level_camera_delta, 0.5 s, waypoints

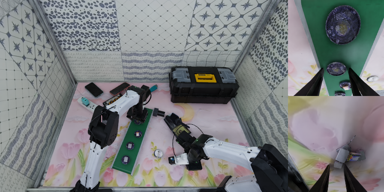R 236 870 259, 2 100 -1, -5 1 100, 30. L -37 831 495, -2 100 -3, 94 1 -34, 56. Camera 887, 0 77 64, 100 0 0

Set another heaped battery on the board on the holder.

R497504502501500502499 L502505504502500499501
